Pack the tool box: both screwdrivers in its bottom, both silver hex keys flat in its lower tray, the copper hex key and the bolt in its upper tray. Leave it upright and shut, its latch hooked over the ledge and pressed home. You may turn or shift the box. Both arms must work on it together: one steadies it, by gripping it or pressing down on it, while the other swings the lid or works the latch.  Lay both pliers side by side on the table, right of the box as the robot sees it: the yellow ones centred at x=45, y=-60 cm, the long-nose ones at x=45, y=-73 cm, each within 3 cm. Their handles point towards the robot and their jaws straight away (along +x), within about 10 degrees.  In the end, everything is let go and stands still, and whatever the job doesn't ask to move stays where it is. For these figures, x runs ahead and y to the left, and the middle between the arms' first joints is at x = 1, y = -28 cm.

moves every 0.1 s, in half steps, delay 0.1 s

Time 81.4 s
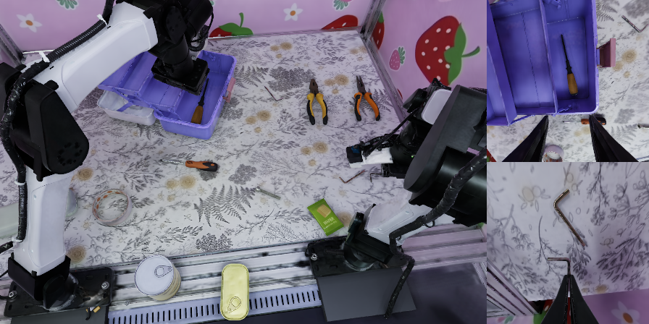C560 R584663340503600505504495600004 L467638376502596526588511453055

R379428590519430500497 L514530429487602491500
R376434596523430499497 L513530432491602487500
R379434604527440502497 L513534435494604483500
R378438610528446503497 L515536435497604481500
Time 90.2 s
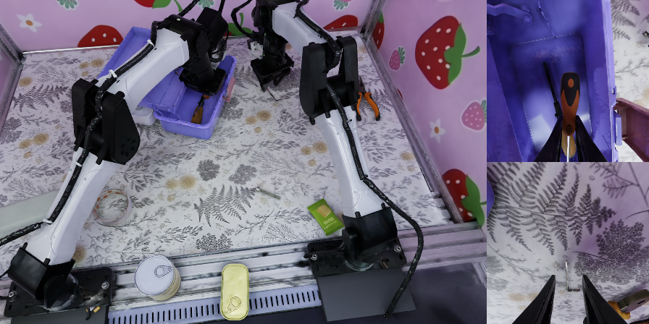C560 R519672412500600503588499547038 L476665398505596527591507460016

R509514487493500497500 L502490529514496496490
R502508492 L504482528514496496490
R500506493 L503472527514496496490
R500504496 L503470527514496496490
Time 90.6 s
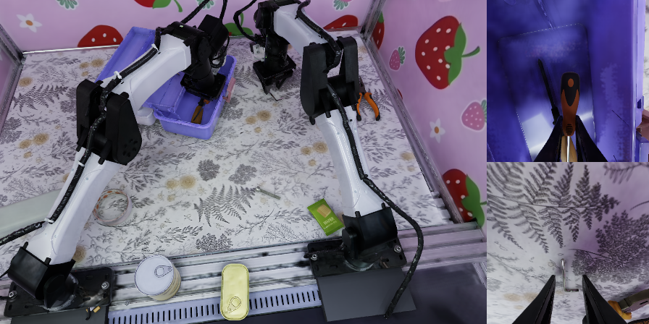C560 R521673411501600501588499547038 L476667399505596527591507460016

R498504497 L503470527514496496490
L503472527514496496490
L502472525513496494490
L501476521509496496490
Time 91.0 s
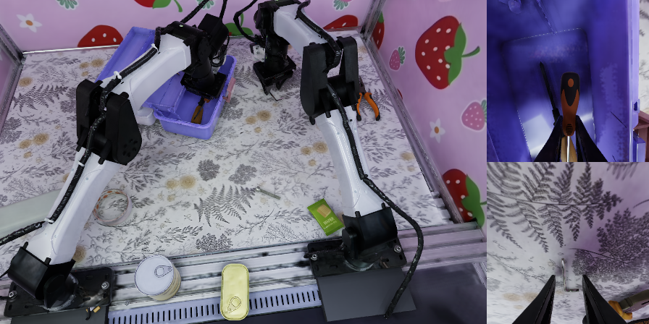C560 R521673410501600500588499547038 L476666400505595530592507461016

L501478513508496497490
L502482506
L498502494
L499506491
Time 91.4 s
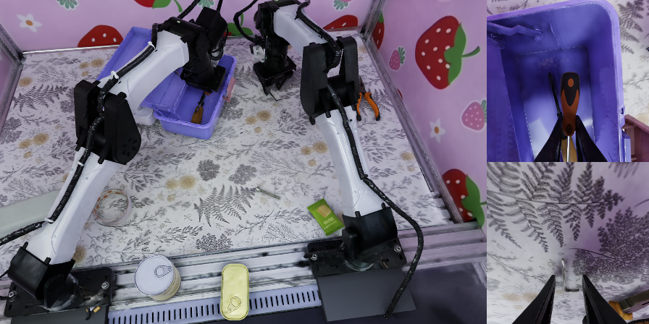C560 R521673410501600500588499547038 L476663403506594534593507463016

L500498493
L503490498
L502488499
L502488499
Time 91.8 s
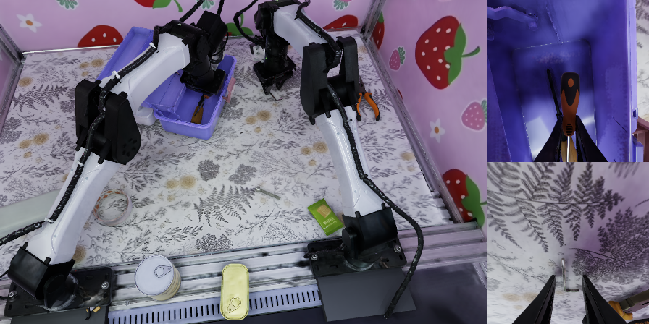C560 R521673410501600500588499547038 L475665402505595532593508463016

L500488500
L501488502
L502490503
L502496503
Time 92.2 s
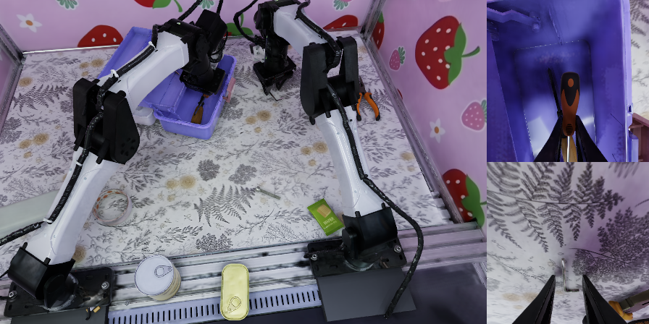C560 R521673410501600500588499547038 L475664402505594532593508463016

hold
hold
hold
hold
L501506497
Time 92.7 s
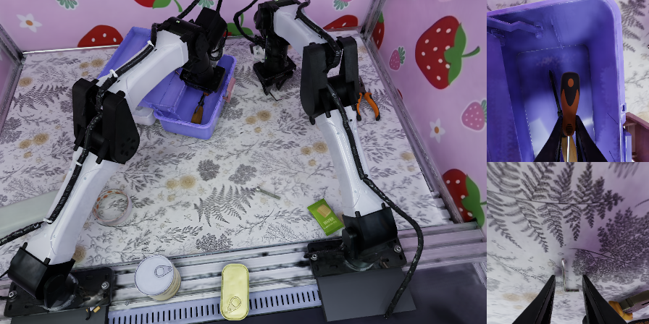C560 R521673410501600500588499547038 L476663403506594534593507463016

L500508496
L498510497
L498510497
L498512494498488501490
L499516491498476501490
L496518491501466502490
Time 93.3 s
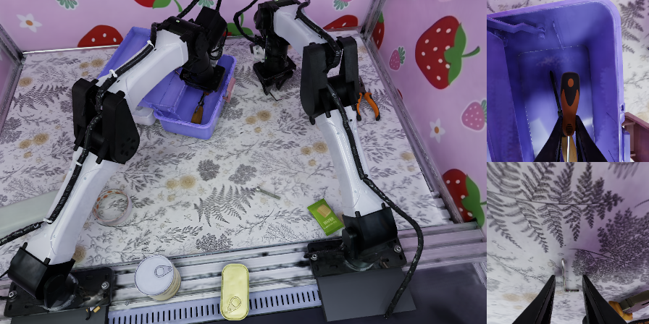C560 R521673410501600500588499547038 L475663403505594534594507467016

L497522485499460503490
R500508500 L500520486499470503490
R500518500 L500510493501480502490
R500516500 L495510496501490502514
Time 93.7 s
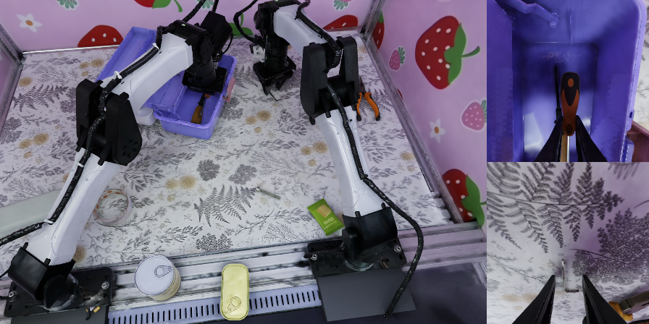C560 R521674410501600500588499547038 L476664401500594535598507481016

R501508502 L493510497499494503510
R501508502 L496510498499496503508
R501508502
R498508501
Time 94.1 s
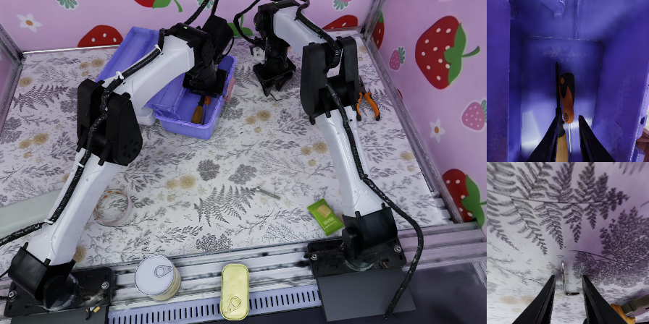C560 R521674410501600500588499547038 L475665401498594535598509484026

R498508501
R498508501500500500462
R501508502500500500462
R503506501499500498483
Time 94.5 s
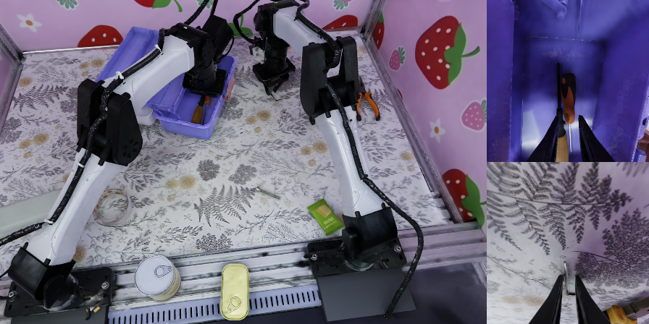C560 R520674410500600500588500547004 L475665401497594535598509484026

R502508499
R502506499
R502506499
R502506499 L498470497503500498500
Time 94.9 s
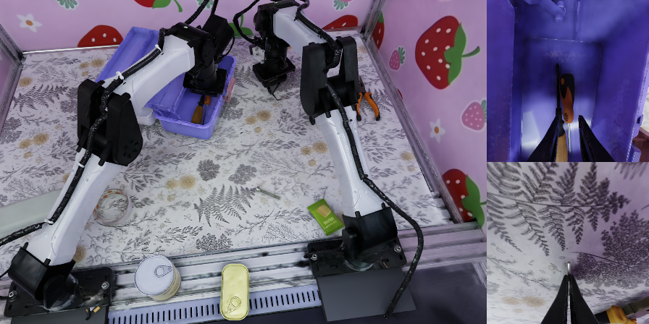C560 R520674410500600500588500547004 L475665401498594535598509484026

R502506499 L497438495507500496500
R501506497 L496408493510504494500
R501506497 L497384492512508492500
R501484497 L495372489513522494500
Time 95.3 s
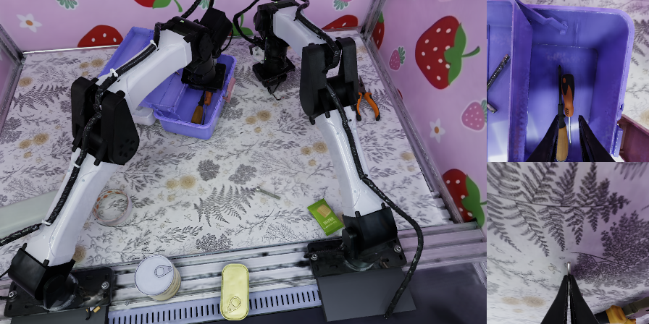C560 R520675410500600500588500547004 L475655401500592540598507484026

R501460497 L495376484511534495500
R500424496508496502497 L462390467507538496492
R497388492515492505497 L431404449502536496492
R484350482523468506497 L387430432499526498495
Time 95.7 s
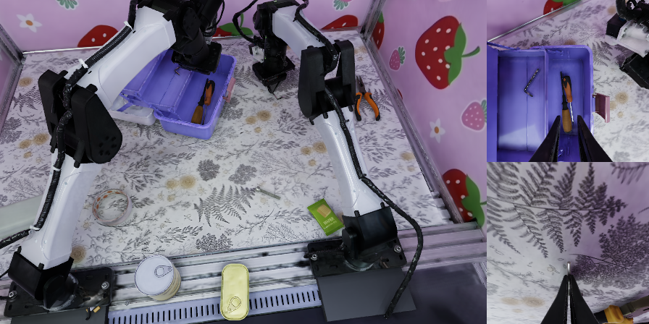C560 R521674410502600499588499548004 L471638395507591541595507469019

R467312486533442510497 L370440439501518494500
R445294485540422510497 L365460435503514493500
R430298483543410511497 L368474432502512492500
R423330473539406508497 L368486428502508492500
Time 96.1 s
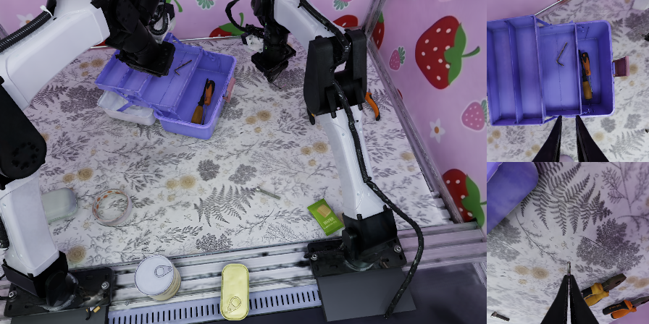C560 R516655408498599511569493572004 L446629382508591540594506467018

R421358465535406506497 L368490428502506492500
R413378465535406503497 L367496426502502492500
R401380468539406506497 L369502425502500492500
R384382468543404508497 L369510423502498492500
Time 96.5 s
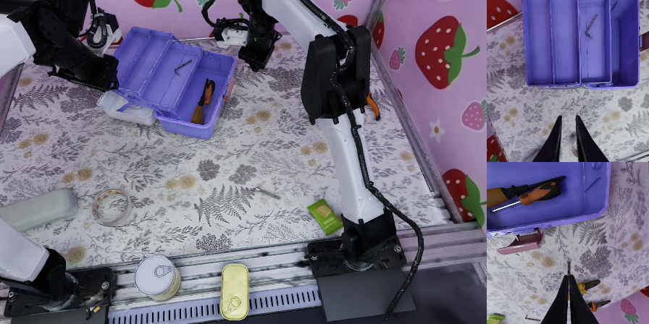C560 R504646403494598518529485594004 L421627369508591540596504472018

R374382467544404510497 L369518423500496493500
R364390466547408510497 L420516449500502493500
R360400467548410512497 L471514478501508494500
R359410469546418513497 L512514497500514493500
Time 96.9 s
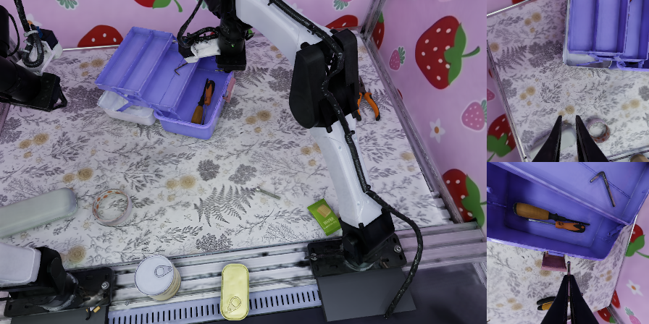C560 R487642398486596524488474596004 L402627359505591541598504480018

R366420472546424513497 L519518497498512494500
R369430477545432514497 L515516497498508494500
R368444480542436513497 L513516499498506494500
R391468489533450510497 L510512501500506496500
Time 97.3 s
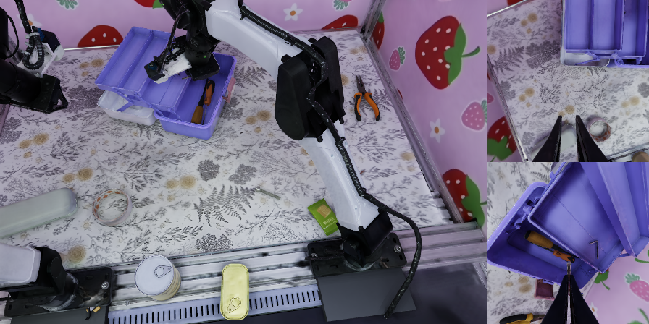C560 R464640392473591532451459576004 L404628358508591540597502476018

R412492500522462505497 L507506503
R444506510511478502497 L504502502
R465504516506488501497
R484500513500494500497
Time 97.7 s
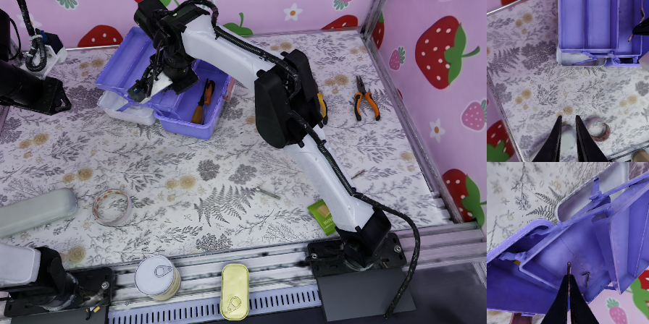C560 R453651391471591530437459566004 L405629359510591541596501474018

R488498508497496499497
R493492504
R496486500
R501480497
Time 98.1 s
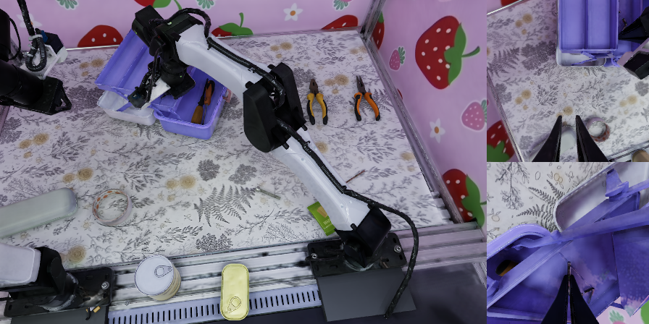C560 R451655393473592528435461565004 L405629359510591541596501474018

R501480497
R501480497
R501480497
R501480497
R501480497
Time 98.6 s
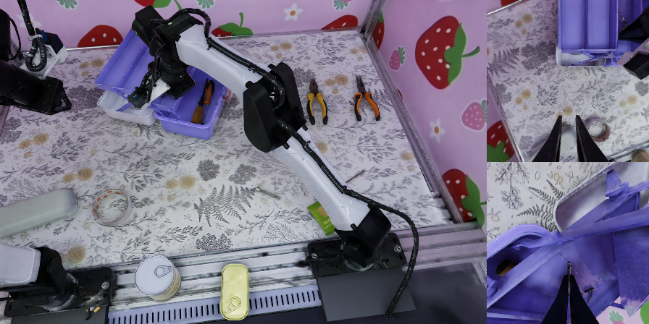C560 R451655393473592528435461565004 L405629359510591541596501474018

R501480497
R501480497
R501480497
R501482497
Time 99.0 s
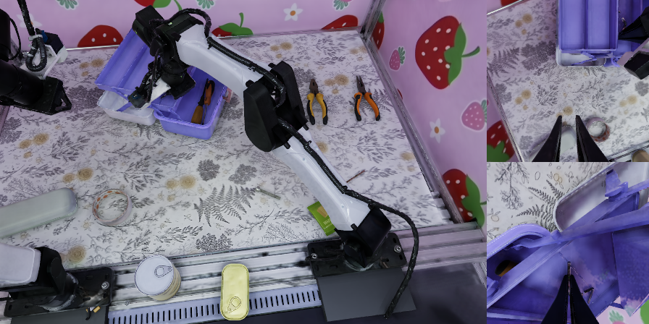C560 R451655393472592528435460565004 L405629359510591541596501474018

R502482496
R501482497
R501482497
R499482498
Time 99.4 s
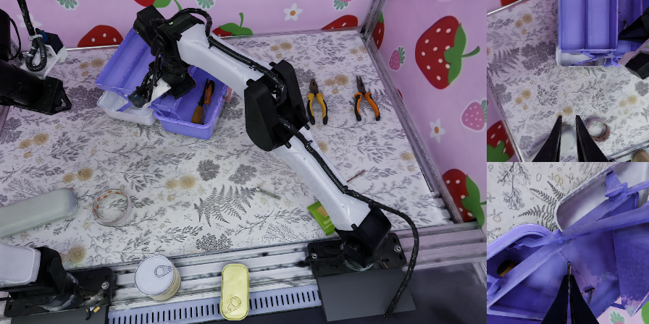C560 R451655393472592528435461565004 L405629359510591541596501474018

R499482498
R499482498
R497484502
R495484503
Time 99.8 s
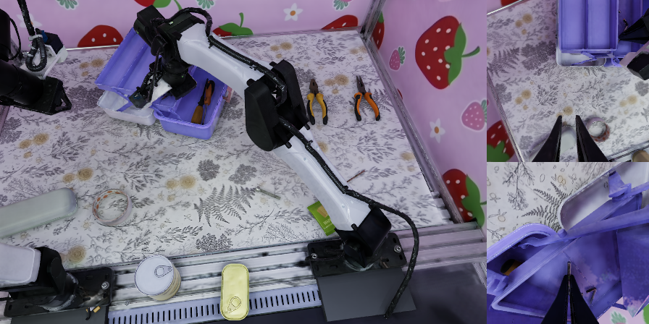C560 R452655392473593526435462566004 L405629359510591541596501474018

R492482505505500504497
R493484507505500504497
R493484507505502504497
R495494503
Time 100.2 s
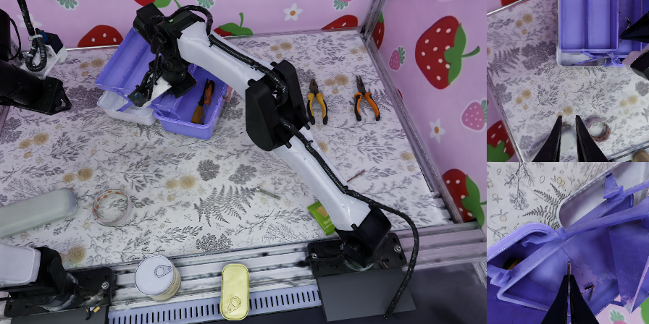C560 R452654392472592527435461566004 L405629359510591541596501474018

R495498503
R498498504
R499500506503502501514
R500502504503502501511
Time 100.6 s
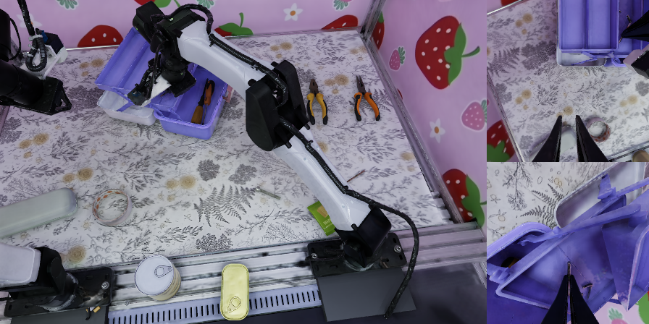C560 R451653392472592528436461566005 L405629359510591541596501474018

R499502503503500501509
R501504502
R501504502
R503508501
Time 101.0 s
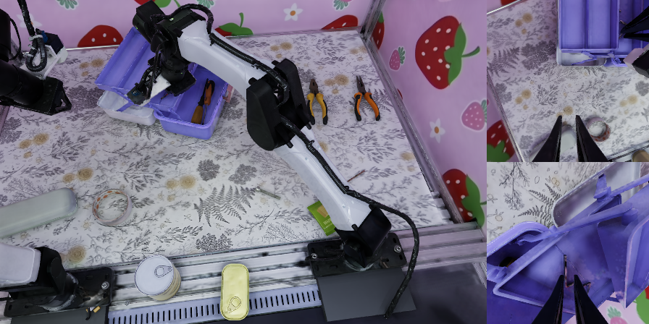C560 R451653393471591529436459565015 L405629359510591540596501474018

R503506498
R502504499
R503468498505500504500
R506436494509500511500
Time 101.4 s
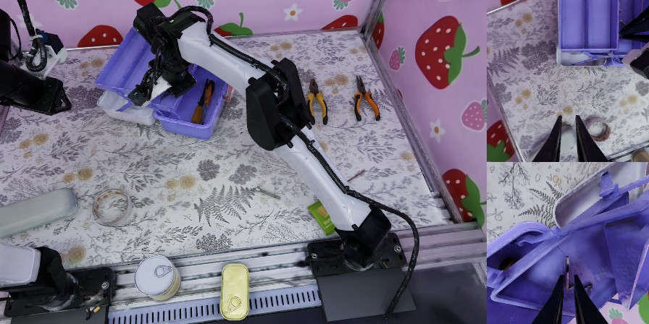C560 R452654393472591529436460566015 L405629359510591540596501474018

R512402490513502516500
R512378492519504521500
R546408480504528521524
R584452465487554520524
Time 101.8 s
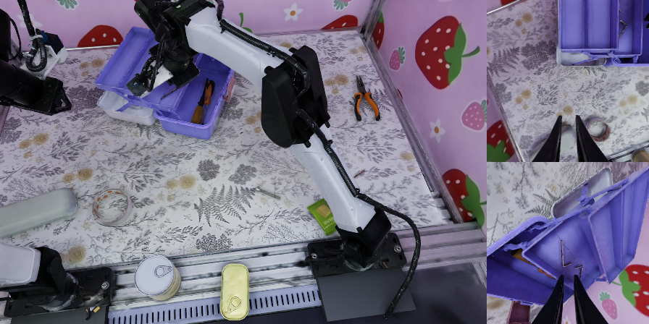C560 R455636389465587535442450564025 L405629359510591540596501474018

R613496454469574518513
R622510460464586518500
R622514464464592518500
R622518460464594518500
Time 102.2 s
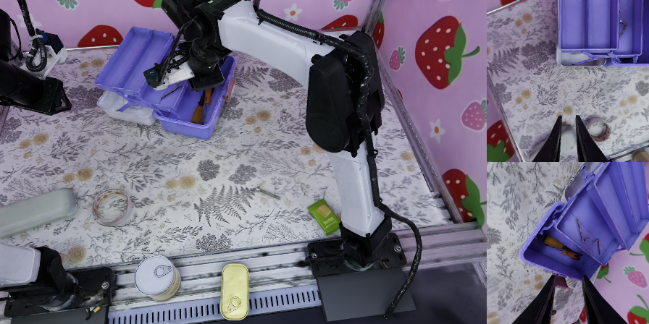C560 R476635380473590533473460588038 L405629359510591540596501474018

R619522456464594518500
R618526455466596517500
R616532454468596516500 L555504486496526505522
R613536451466596514500 L611506469492554510522
